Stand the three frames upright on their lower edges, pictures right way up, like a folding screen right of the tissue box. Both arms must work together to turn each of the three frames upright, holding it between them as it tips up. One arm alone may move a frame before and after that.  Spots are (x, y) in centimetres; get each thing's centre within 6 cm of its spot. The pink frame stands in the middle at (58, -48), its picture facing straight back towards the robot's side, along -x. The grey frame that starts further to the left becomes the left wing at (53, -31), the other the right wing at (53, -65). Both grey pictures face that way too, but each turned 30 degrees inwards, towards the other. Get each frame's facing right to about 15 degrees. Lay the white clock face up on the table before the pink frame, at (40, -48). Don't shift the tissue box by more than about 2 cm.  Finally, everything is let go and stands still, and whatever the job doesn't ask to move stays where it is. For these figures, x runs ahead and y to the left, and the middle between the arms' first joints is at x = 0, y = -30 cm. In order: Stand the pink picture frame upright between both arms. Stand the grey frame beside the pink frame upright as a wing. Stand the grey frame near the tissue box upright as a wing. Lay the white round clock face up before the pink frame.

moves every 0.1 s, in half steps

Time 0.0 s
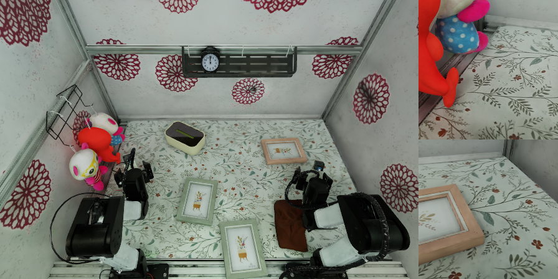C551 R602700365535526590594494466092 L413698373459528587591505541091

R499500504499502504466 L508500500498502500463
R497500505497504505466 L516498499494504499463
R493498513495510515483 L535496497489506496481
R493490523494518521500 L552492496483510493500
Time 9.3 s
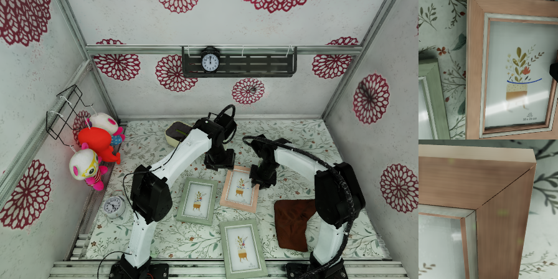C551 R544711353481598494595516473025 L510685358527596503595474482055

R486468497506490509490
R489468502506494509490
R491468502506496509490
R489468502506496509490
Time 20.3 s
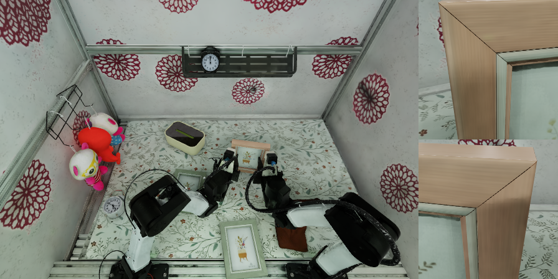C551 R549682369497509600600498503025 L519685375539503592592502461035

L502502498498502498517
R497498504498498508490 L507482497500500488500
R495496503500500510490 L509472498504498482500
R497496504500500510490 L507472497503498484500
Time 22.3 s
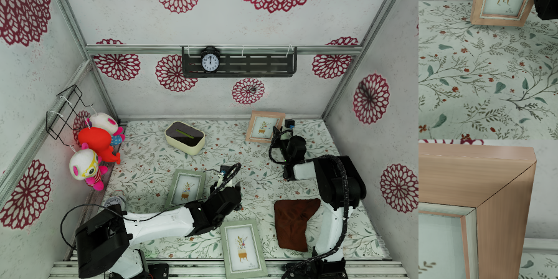C551 R575686417487507599599504513025 L516684342538545581592477469044

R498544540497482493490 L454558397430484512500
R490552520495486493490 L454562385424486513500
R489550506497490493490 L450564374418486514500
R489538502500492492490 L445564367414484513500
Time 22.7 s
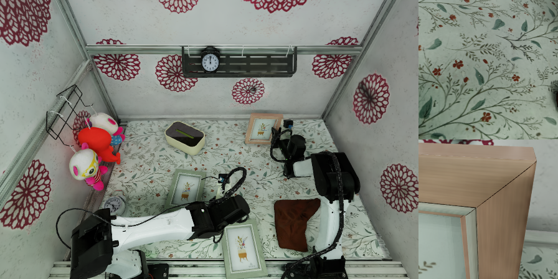C551 R575694421481511598598504518025 L515689326536569563593468482044

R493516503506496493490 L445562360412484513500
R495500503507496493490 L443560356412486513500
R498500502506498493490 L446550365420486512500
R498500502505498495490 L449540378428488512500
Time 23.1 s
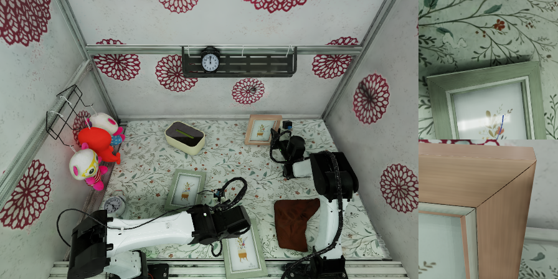C551 R574695421480511597598504519025 L511697307532589533594466500044

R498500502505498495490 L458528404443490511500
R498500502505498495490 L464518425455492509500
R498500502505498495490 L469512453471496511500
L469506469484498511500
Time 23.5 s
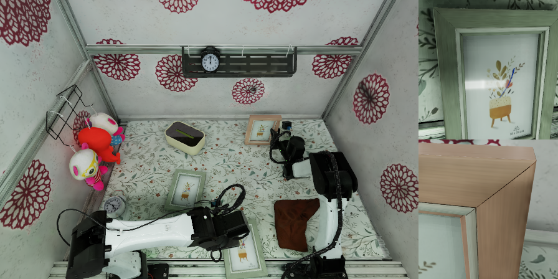C551 R574695421480509597598502520025 L510699298532594516594467510044

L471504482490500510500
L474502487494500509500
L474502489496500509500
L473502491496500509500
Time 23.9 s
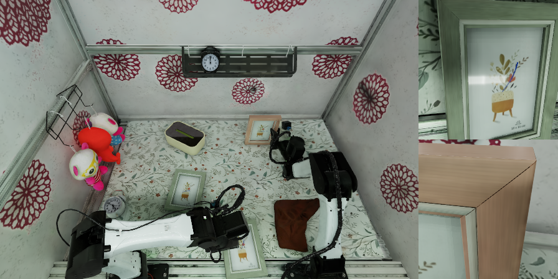C551 R574695421479509597598501521025 L509699296531594514594467512044

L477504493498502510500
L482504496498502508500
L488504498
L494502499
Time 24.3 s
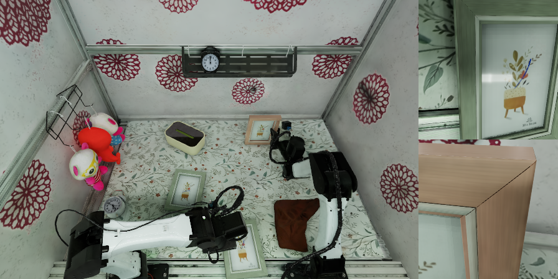C551 R574695421479509597598501521025 L507699296528595513595471512044

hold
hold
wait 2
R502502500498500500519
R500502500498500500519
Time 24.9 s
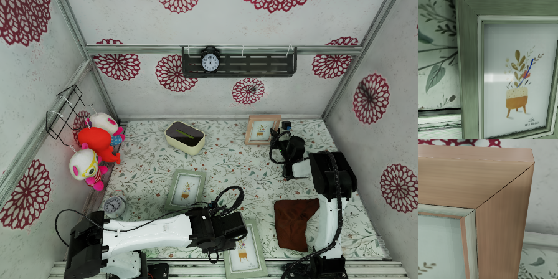C551 R574694421480508598598501521034 L506699295527595513595471512044

R500502500498500500517
R501512496
R501518496494500501500
R501518496494500501500
R499518496494500499500
R499518496494500499500
R501516496494500499500
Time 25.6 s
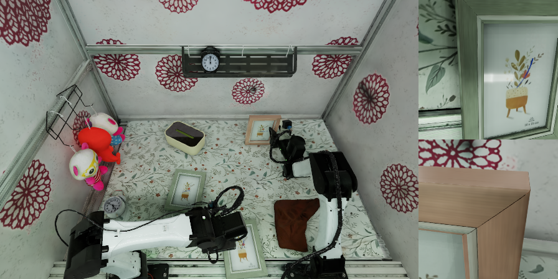C551 R574693422479506598598500521043 L506699295527595513595471511044

R501516496494500501500
R502510488494500501500
R504504480494500499500
R505494466492500498500
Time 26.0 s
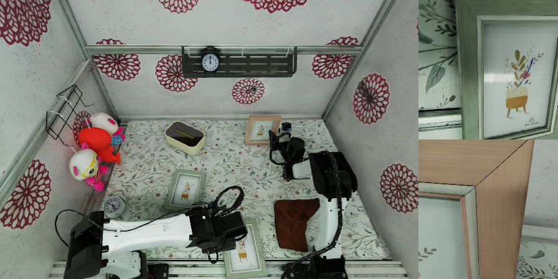C551 R574698420480512597598501520043 L506699295527595513595471511044

R507472456494500499500
R505448436492500498500
R501438423490500498500
R485452393478498500500
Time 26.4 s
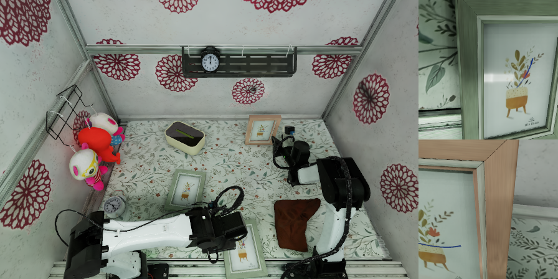C551 R575695408480520596598503520043 L506699295527595513595471511044

R473472372465496499500
R459494357455496501500
R450510355449494502500
R448524355442496503500
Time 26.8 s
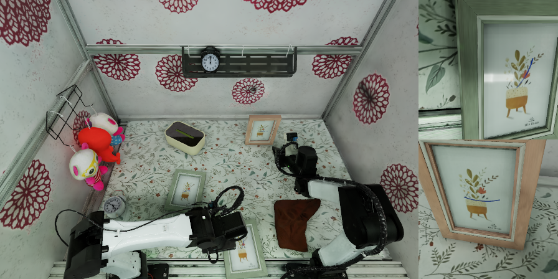C551 R569689387476536590597507524043 L506699295527595513595471511044

R458536355438500502500
R463544352436502501500
R465546348434502501500
R467548340433502501500
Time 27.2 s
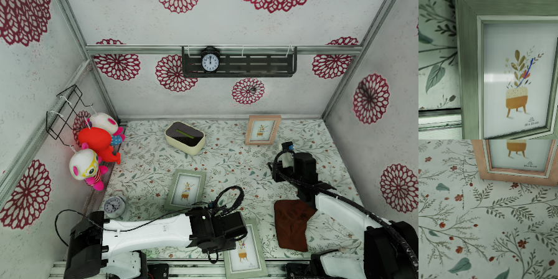C551 R561691367471558577596515524043 L506699295527595513595471511044

R468546334431502498500
R469540330429502498500
R469530330431504498500
R469518330433504499500
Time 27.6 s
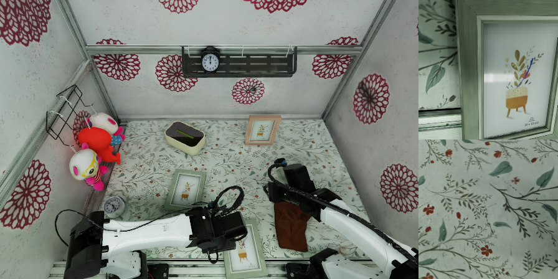C551 R552696342468579552595524522043 L506699295527595513595471511044

R469510330435506497500
R473508329437506498500
R473508331437508498500
R480504349445510497500
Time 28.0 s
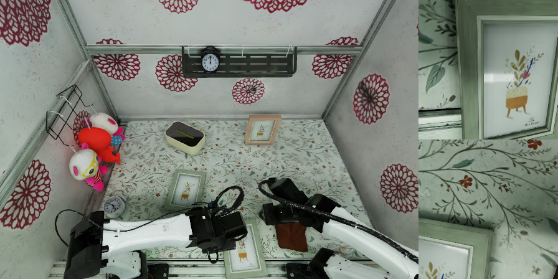C551 R545699317468591525594529518043 L506699295527595513595471511044

R480500365451510498500
R487494402463510501500
R492490427473510501500
R496486458484510501500
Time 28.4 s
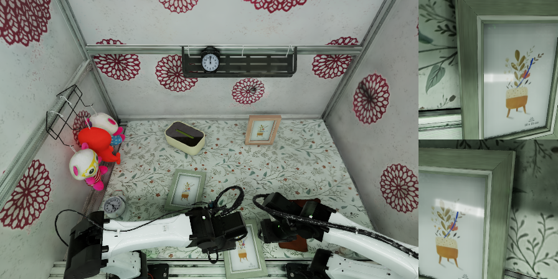C551 R542701302469595508595530511043 L506699295527595513595471511044

R498484477491508502500
R500482492497506504500
R499482496
R498482498
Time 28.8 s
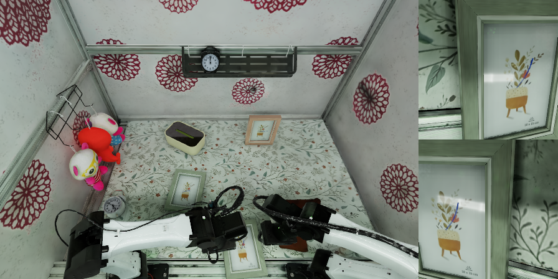C551 R542701300469595506595530507043 L506699295527595513595471511044

R498484498
R498486498
R500492498
hold
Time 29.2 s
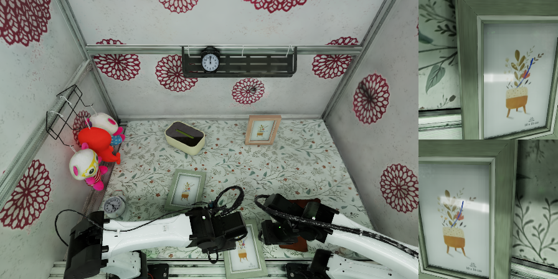C551 R542699300468595506595532507043 L506699295527595513595471511044

hold
hold
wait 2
R495514503496498497507 L502516500496500501506
R493528505493496496507 L504530501491502502506
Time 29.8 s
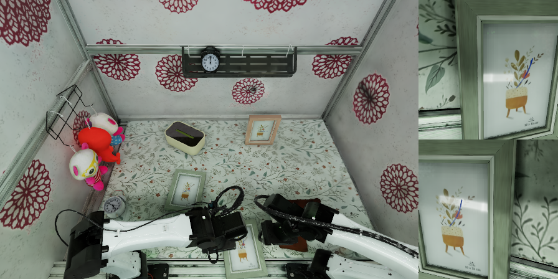C551 R542700300469595505595531507047 L507700295528595512595471511047

R484560507483494494500 L508562500481506502500
R480586510477492493500 L512590500473508505500
R484598509477492493500 L512598500472510507500
R486592507480490496500 L517588497475510503500
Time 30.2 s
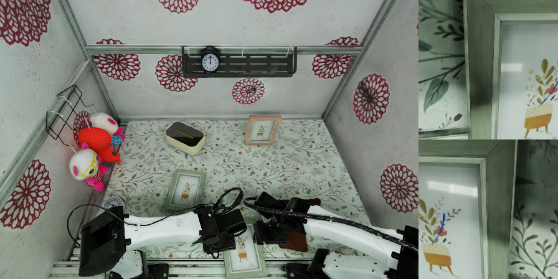C551 R540711301475597493597525505049 L507712296524597502596476512049

R489572506491492502500 L517566495482508496500
R491560504497494505500 L515554497489506494500
R498548502499496506500 L511544498495504495500
R502542500 L508536500
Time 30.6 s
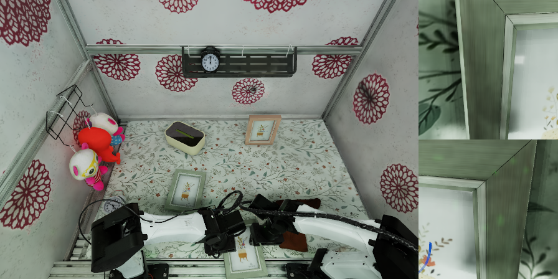C551 R538719302474596491596527507049 L508720296525597497596475511049

R504530499 L506526501
R507524497 L504518499
R509518496 L500514498
R511518494 L498516498495500503500
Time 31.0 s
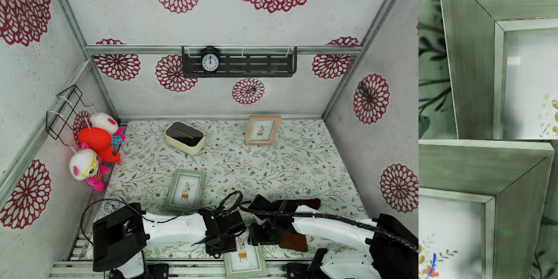C551 R537720302472596492595529507049 L509720296528596498596473511049

R514518493495498495500 L495516497495500505500
R516518493495498495500 L495516497495500505500
R514516493495500495500 L495512497495500505500
R509510494 L496506499
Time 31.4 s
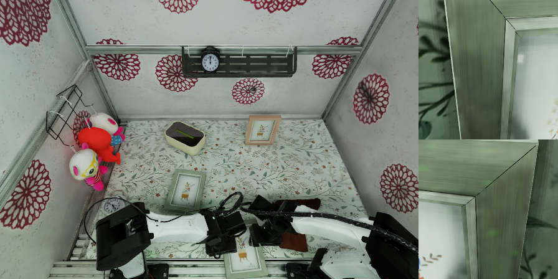C551 R538722302474596490596527507049 L509722295526597496596475511049

R503504496
hold
hold
hold
hold
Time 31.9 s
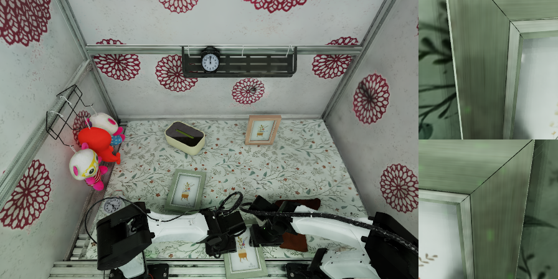C551 R539722301474596489596527507049 L509723296526597496596475511049

R502502500500500500460 L498502500500500500460
R502504500500500500460 L500504500500500500460
R502504500500500500470 L500504500500500500471
R504504501500500500475 L496504499500500500475
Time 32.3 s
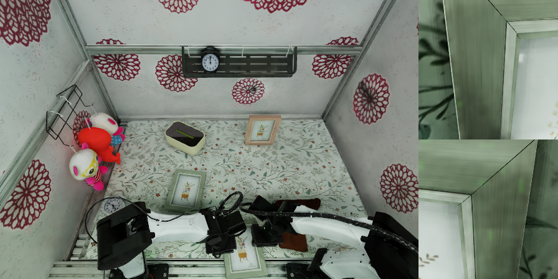C551 R538722301474596489596527507026 L509722296526596496596475511026

R502504500500500500475 L496506499500500500475
R502504500500500500475 L496506499500500502475
R502504500 L496506499
R502504500 L496504499
R502504500 L496504499
R502504500 L498504500
R502504500 L496504499
R502504500 L496504499
R502504500 L498504500
R502504500 L498504500
R502494500 L498494500
R500484500 L500484500502500500490
R500464502504500501490 L500464502504500501490
R499444506510500502490 L501444504508500502490
R499414516522500504490 L502416513520500502490
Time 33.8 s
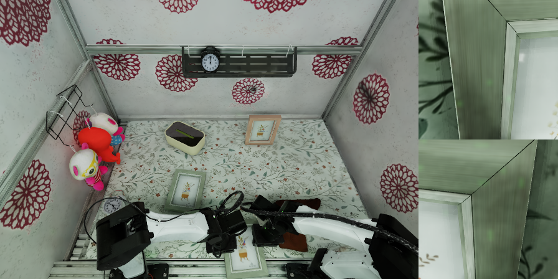C551 R539720301474596490596527507026 L510720296526596496596474510026

R498392528534498505490 L500394522532498504490
R499386547547498508490 L498388540545496507490
R498386559555496509490 L497388555553494509490
R499396575564496509490 L501400567562494508490
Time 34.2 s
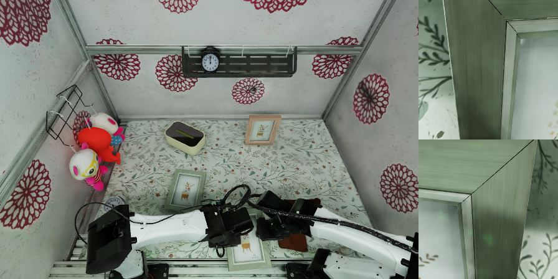C551 R541706307471595509595528512026 L511707301524596515597475505026

R499400586567494510490 L500406580568494508490
R499408598572494508490 L502416592572494508490
R499410606576494509490 L502418602576494509490
R500416612578494510490 L506424609578496510490
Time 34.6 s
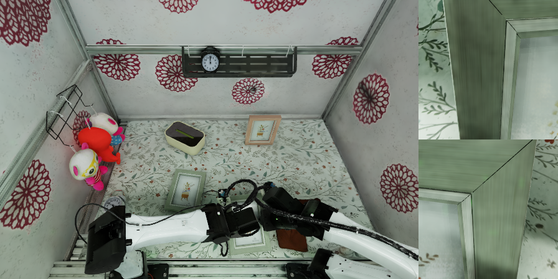C551 R542697318468588535594525522026 L513698312520588542597478500026

R502422613580494510490 L508430612580496510490
R501430615579494512490 L510438614578498510490
R501430616579494512490 L509438618579498512490
R501432618579494512490 L508440620580498510490
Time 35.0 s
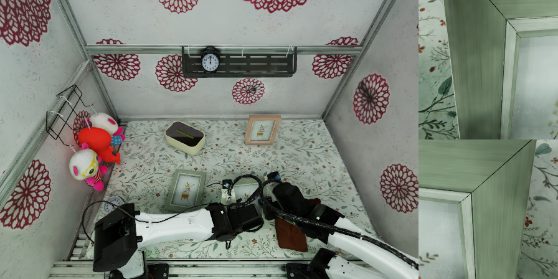C551 R544693333465571560593521530026 L515695327517571568598482495026

R501430618580492510490 L509440618580496510490
R499430618580492510490 L509440618580496510490
R499430618580490510490 L508438620579494512490
R499430616579490512490 L507438618577494512490
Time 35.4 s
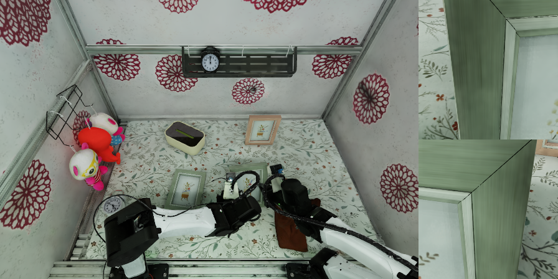C551 R547691349463549579592513536026 L518694344516547587599487489026

R498428612579490512490 L508436614577494512490
R495426595573490511490 L505434599569492512490
R494422582569490510490 L503432584563492511490
R492420560560490508490 L500430561551492508490
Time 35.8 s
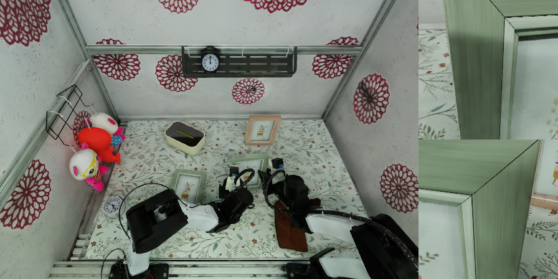C551 R549691363460528587592507539026 L519694359514523596599495487026

R489422543552490506490 L497434544542492504490
R489428522540492504490 L497440524530492504490
R487438512530492504490 L495448513520494502490
R487446505524494503490 L496456507514494501490
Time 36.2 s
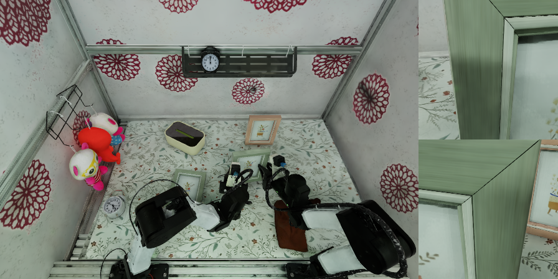C551 R549688367459518590591504541026 L520690363513512598599498487026

R487454504520494502490 L496464507510496500490
R487458502518494502490 L497470505508496500490
R487460502516494501490 L497472505506496499490
R489464502516494501490 L497476505504496499490
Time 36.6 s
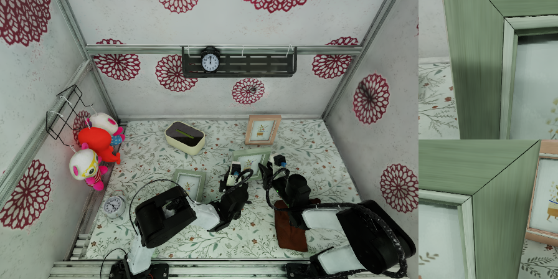C551 R549686367459515590591504541026 L520689363513510599599499487026

R489468502515496499490 L497480505
R491470502513496498490 L497482504
R491474502510496500490 L497486504
R493476503510496500490 L497488504
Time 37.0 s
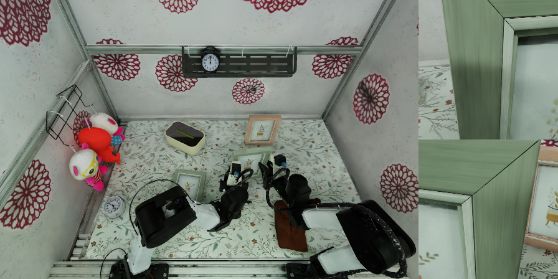C551 R549685367459513590591502541026 L520688363512509599599499488026

R494480501508496500490 L497490504
R494484501506496501490 L498494502
R494492499
R496496499
